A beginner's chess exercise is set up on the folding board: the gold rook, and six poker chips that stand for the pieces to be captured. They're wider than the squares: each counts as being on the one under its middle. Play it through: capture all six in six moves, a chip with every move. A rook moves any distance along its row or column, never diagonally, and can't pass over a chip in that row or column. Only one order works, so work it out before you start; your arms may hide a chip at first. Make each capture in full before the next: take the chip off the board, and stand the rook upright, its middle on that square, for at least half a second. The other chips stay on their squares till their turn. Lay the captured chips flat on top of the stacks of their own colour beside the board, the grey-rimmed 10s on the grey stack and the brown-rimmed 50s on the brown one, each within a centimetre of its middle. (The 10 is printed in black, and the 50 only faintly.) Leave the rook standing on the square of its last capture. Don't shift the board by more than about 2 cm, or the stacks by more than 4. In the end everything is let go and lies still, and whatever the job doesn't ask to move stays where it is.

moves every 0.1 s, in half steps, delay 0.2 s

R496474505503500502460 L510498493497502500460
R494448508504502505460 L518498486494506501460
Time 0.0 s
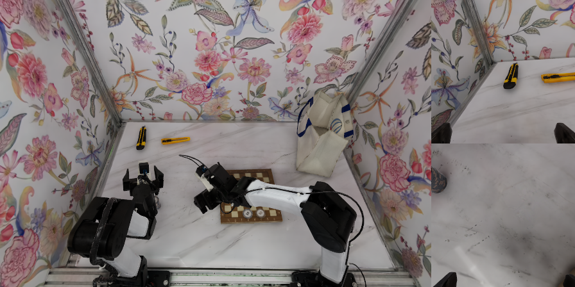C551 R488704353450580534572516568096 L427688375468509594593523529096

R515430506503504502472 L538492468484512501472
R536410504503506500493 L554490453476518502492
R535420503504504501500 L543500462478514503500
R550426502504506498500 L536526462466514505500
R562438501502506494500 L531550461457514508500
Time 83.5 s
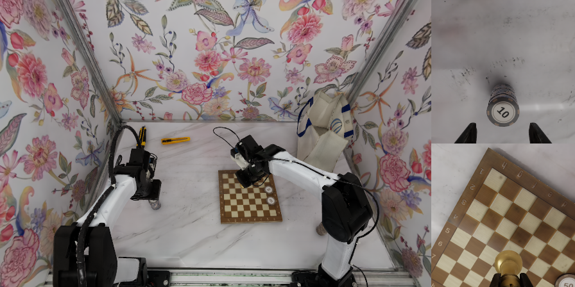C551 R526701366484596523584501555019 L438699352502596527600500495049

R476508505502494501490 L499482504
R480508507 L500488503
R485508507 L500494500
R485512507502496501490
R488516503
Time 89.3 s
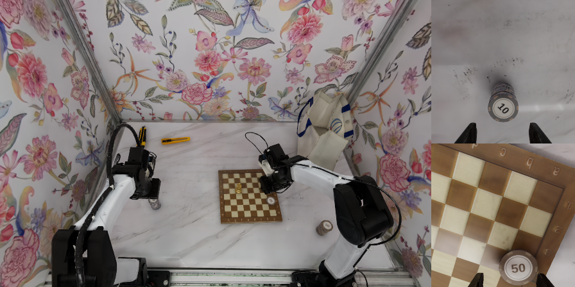C551 R552712366490596525594501534049 L438696353502596528600500495049

R508500503
R504500501
hold
hold
hold
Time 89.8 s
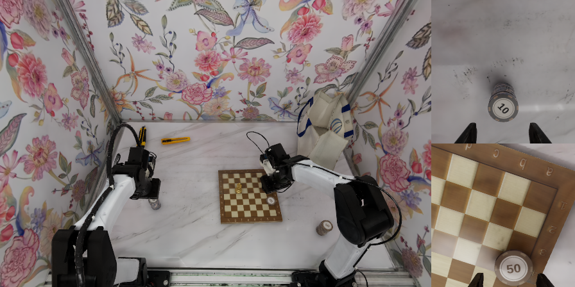C551 R553712366490596525594501533049 L438696353502596528600500495049

R502508501
R502516504
R504518505
R504518505
R502516507
R502514507
R501512506
R499508504
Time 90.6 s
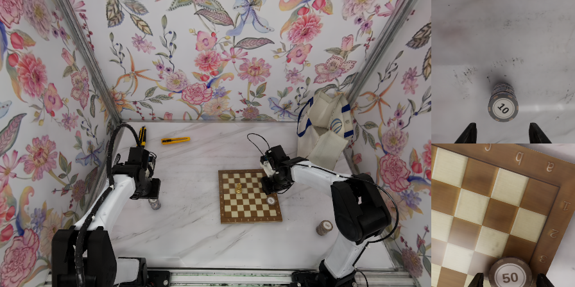C551 R554715367491597524595501532049 L438696353502596528600500495049

R498506503
R498504503
R499504502
hold
hold
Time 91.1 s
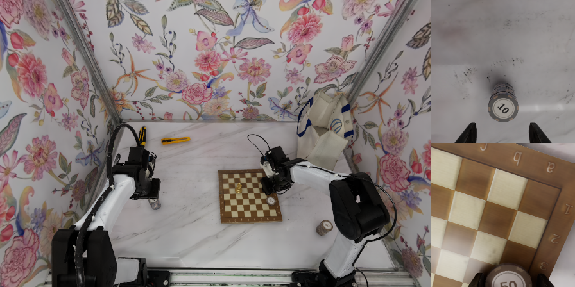C551 R554717367490596525595501532049 L438696353502596528600500495049

R498504499498498499495
R500506497498498499495
R500506497498498499481
R500506497498498499484
R499506494497498498490
R501506496497498498491
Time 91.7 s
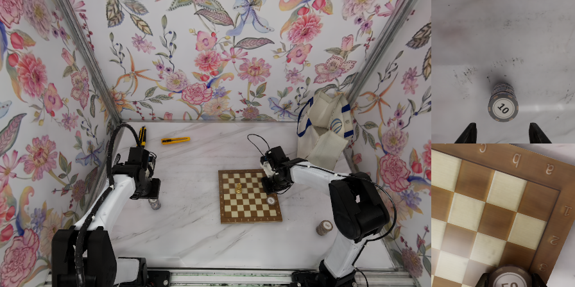C551 R554717367491596525595501532038 L438696353502596528600500495049

R500506497497498498491
R501506496
R500506497
R498486506500498500490 L510500503500502500487
R498468516504498501490 L522500504500504500487
R501450518506500502490 L551502508501510498493
R506434519506502502490 L576502511501514498500
R507436518506504502490 L567504510501512498500
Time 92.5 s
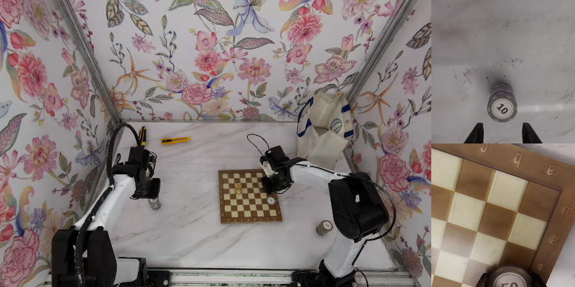C551 R554716368491597524594501533038 L440696353503596529600499493036

R517424510506508502490 L568508513501512498500
R523414502508510503490 L571510512503514500500
R530398500508514503490 L584512514503518500500
R538398488510520503490 L590510516503522500500
R547406473509524502490 L587508520504520501500
